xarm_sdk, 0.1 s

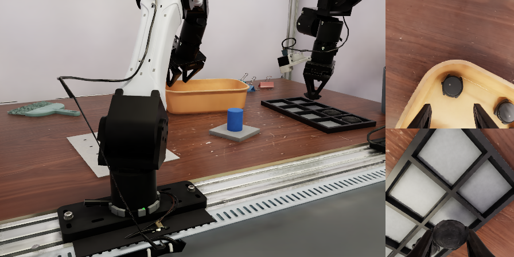R 292 -292 50, 13 4 -99, 61 -79 5, 39. L 488 30 81, 52 5 -85, 24 -97 10, 50. Camera -429 419 266, 86 -41 -32, -43 -90 0
right.set_servo_cartesian([291.8, -292.3, 50.0, 177.3, -7.2, 38.2])
right.set_gripper_position(353)
left.set_servo_cartesian([487.6, 30.3, 81.1, 173.5, -31.1, 17.5])
left.set_gripper_position(461)

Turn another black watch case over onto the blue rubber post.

right.set_servo_cartesian([294.9, -255.2, 76.6, 177.3, -20.2, 46.2])
right.set_gripper_position(286)
left.set_servo_cartesian([463.4, 29.3, 121.6, 156.9, -27.5, 20.3])
left.set_gripper_position(472)
